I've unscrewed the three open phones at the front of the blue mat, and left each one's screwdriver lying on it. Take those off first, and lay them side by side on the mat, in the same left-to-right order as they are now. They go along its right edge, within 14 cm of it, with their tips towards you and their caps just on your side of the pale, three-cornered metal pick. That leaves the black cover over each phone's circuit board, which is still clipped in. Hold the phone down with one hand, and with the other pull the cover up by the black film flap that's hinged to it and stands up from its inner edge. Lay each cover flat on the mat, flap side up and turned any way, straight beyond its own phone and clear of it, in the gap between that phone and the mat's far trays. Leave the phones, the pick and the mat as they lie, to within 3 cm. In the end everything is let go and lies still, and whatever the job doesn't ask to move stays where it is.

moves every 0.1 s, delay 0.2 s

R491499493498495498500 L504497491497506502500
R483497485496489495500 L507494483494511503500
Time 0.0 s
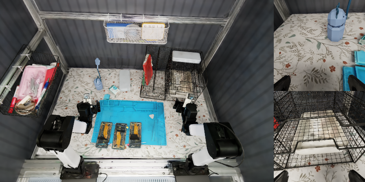C555 R585709376516534592598507480088 L425717377482541589598510515088

R467494470492479490491 L515488467489522507490
R451491459489469487491 L520483457486530509490
R441495452486462484489 L525488448481536511487
R439505446482460481493 L530498442476540512492
R439517442478459479490 L534510437471543513489
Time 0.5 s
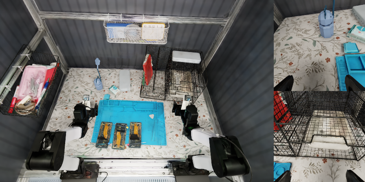C555 R578705370506537593600500494080 L427711370493544589599515501079

R440519440477459478493 L535513435470544513493
R442514442478459479490 L535509434471545512489
R444509442480459479493 L534507431472545512492
R446510440481460479489 L533507428473544511489
R448510439482460480492 L532507426473544511493
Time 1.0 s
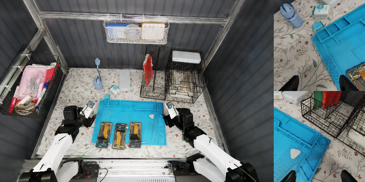C555 R550704350468559575585483550064 L436705349523567570581526448059

R450513439482461480490 L531506425474544511489
R452514441482462480493 L531504426475544510492
R452512441483462480490 L529504427476542509489
R452511442484462481493 L525504429476540509493
R454510444484463482490 L517503442480531508494
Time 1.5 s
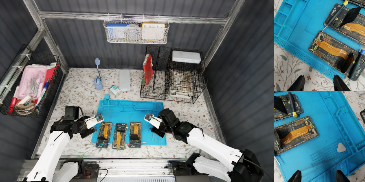C555 R526707330455581538543483589048 L445706326536587533540517410042

R457510446485464483493 L510501455484523507500
R470507457487471487494 L502499471490513505500
R482504466490478490500 L500498482494507503500
R495501478493487494500 L499497489496504502500
R500499485495492496500 L499496492497503501500
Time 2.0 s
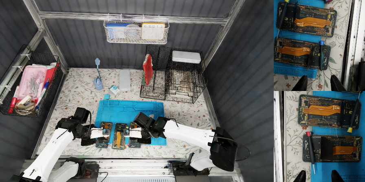C555 R506711313464593504498495600036 L450708310535594505507502400035

R502498489496495498500 L500496493497502501500
R501498492496497499500 L500495494497502500500
R499497493497497499500 L500496495
R499497493497497500500 L500498496
R499498494497498500500 L500500497
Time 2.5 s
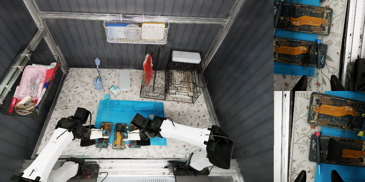C555 R505712310467595499492498600035 L450707308533594502505501400035

R500500495
R500500497
hold
hold
hold
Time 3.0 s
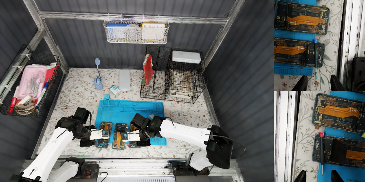C555 R505711308467594496490501599035 L450707307533594500504499400035

hold
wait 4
R493511503501499500500
R487522505
R488531505
R492531504
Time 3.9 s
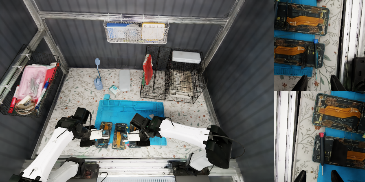C555 R504713308468595495489502599035 L450707307534594500504499400035

R497528503
R499523502
R499521502
R500518501
R502517500
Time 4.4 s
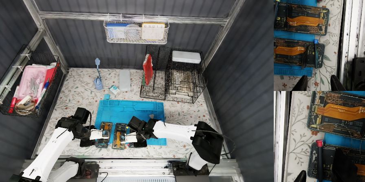C555 R501723309468595495489502599035 L450707307534594500504499400035

R503515500
R503515500
R504515500
R505516499
R505513499
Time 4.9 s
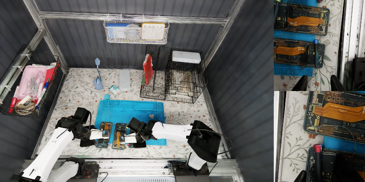C555 R500727310467594495489501599035 L450707307534594500504499400035

R505510499
R505507499
R506507499
R506507498
R506507498
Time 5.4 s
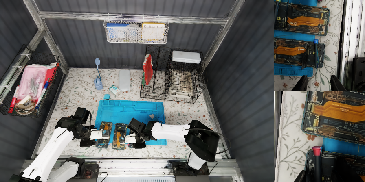C555 R500729310466594496489500599035 L450707307534594500504499400035

R505506499
R503503500
R501501501
hold
hold
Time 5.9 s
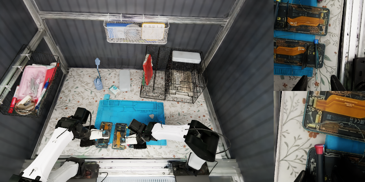C555 R502730309467594495488501599035 L450707307534594500504499400035

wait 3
R501503501
R501505500
R501506500
R501507500
R500500500
hold
R500499500
R500498500
R501497500
R501496500
R501495500
R501494499
R501494499
R502493499
R502492499
R502492499
R502491499500500500465
R501490499500500500465
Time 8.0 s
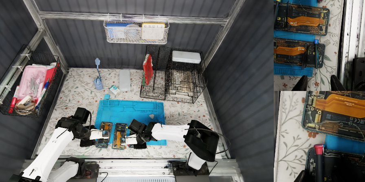C555 R502731309467594496488500599035 L450707307534594500504499400035

R501490500500500500486
R500490500500500501493
R500490500500500501493
R500490500500500501493
R500479500
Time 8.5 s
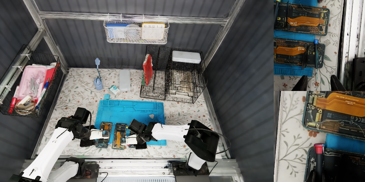C555 R502731309468595495488501599008 L450707307534594500504499400035

R499468501
R496455502
R496450502
R499454500
R502460499
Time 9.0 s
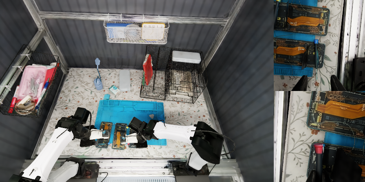C555 R502722309467594496488501599008 L450707307534594500504499400035

R503475498
R503486498
R502494498
R500495499
R497494500
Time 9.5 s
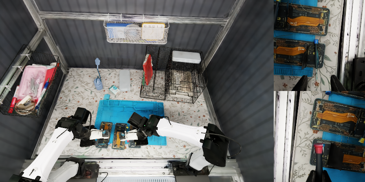C555 R502711309468595495488501599008 L450707307534594500504499400035

R496493501
R496493501
R496494501
R497496501
R498498500
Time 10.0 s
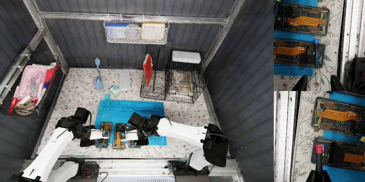C555 R503711309468595495488501599008 L450707307534594500504499400035

hold
hold
R502500504500507500493
R506501508500513500493
R514502517500525500493
R522505524500535499493
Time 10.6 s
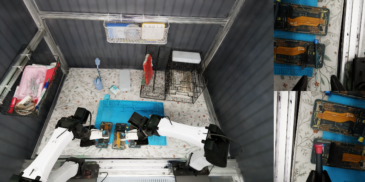C555 R502709309467594496490501600008 L450707307534594500504499400035

R529509528500542498493
R530511531500545498493
R529511532500547498493
R529510533500548498493
R530510533500549498493
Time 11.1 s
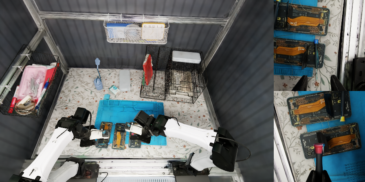C555 R509709316467594509530501595008 L450707307534594500504499400035

R531510532500549498493
R533510531501549498493
R534510531501549498493
R535511531501549498493 L501513504
R536511530500549497493 L501527508500498500500
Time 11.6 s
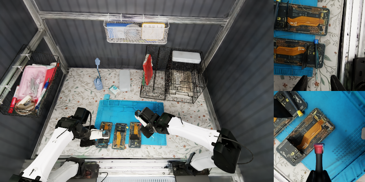C555 R518710327477594524576502564008 L450707307534594500504499400035

R534515527500549497493 L500540508
R532519524499548496493 L500545509
R526530521500537496493 L500540510503499500500
R523540519501525496493 L501536511505499500500
R517549514501515496493 L501527510505499500500
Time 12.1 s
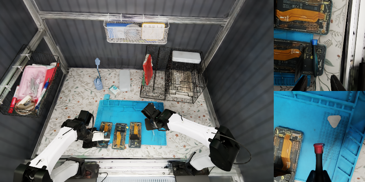C555 R528712335493595532599503514008 L450719307533594497504495400035

R514556508501509496493 L500521508505499500500
R507547504502505496493 L500516506504499500500
R503535503503504498493 L499516503
R503520505504503498493 L499512501
R505513504503503498493 L499508501
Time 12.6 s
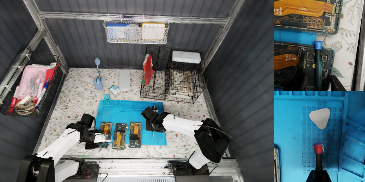C555 R531728338499595530600501499008 L450728309534594500504498400035

R508512501502502496493 L499504501
R510513499501502495493 L499503499
R511513498500502494493 L499504499
R512513498500501494493 L499504498
R510511498499501495493 L498503498
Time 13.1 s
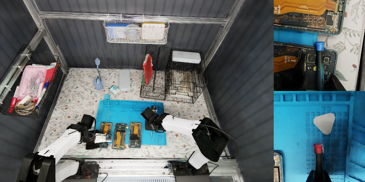C555 R530729339497594533600504497008 L451730310534594501504500400035

R507507498500501496493 L498503497
R503502501 L498503496
L498503496
L498503497
L498503497
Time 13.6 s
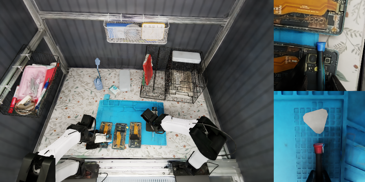C555 R532732339502594533600499496008 L451730310534594502504500400035

L498503497
R500500499499500500515 L499501497498500501492
R500500499499500500515 L499499498498500501492
R500500499500500500513 L499499498499500501469
R500499499 L499499498498500501473
R500483499 L498499497498500501490
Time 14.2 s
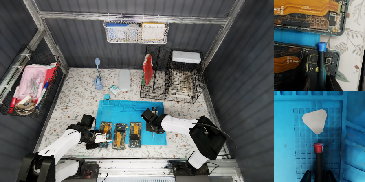C555 R533732339503594533600499496021 L451730310534594502505501400019

R500467499 L498499497498500501492
R505456498496495506500 L498499497498500501492
R509448497493491513500 L498499497498500501492
R519462490486484520492 L498488494
R525478484480478525492 L499476490
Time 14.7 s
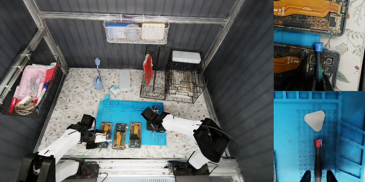C555 R533727338503595532600498496022 L451730311535594503505501400009

R524492477477471529490 L499461491
R521498469475466531495 L500450497
R516495467476464535495 L500452500
R513492467477463538500 L499458498
R507489472482468535493 L499473495497501501492
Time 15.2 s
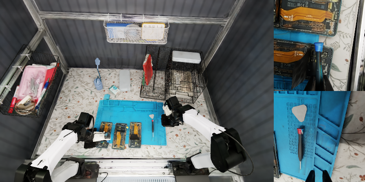C555 R547719337475596512597525506010 L451721310535594503506501400009

R501483478488473532500 L499484494498501501492
R494481483495481524500 L499492495
R491481488498488518500 L500493498
R490484492500493513500 L500493501
R492486496499497510500 L501493502
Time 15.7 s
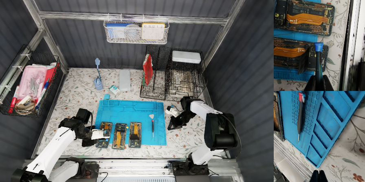C555 R555721330448582477579557524000 L450712309534594500506498400009

R493487499499499508500 L501493503
R494488499499500507500 L501495502
R495491499499501506500 L500497502
R496494498499501504500 L500500500
R498496499
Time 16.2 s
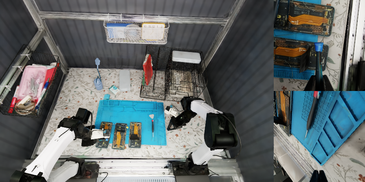C555 R553718328443578474573562529000 L450711309534594501506499400009

R499498500
hold
hold
hold
L511500505500494500492
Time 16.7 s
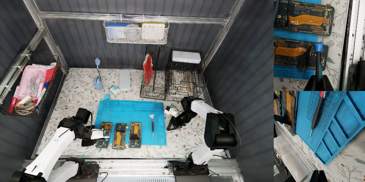C555 R552717327440575474570566528000 L450710309534594501506499400009

L521501509500488500492
L540501519500475500492
L551502529500463500492
L560502536501454499492
L563499544503447499492
L564497547505444498492
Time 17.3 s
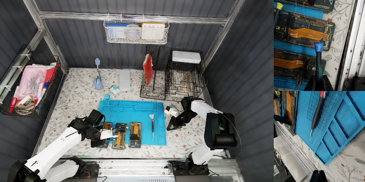C555 R552717327440575474570566528000 L463712309530595502519497402009

L565497549506443497492
L564497548506443496492
L563498546506444496492
L563498544506445497492
L561499541506446498492
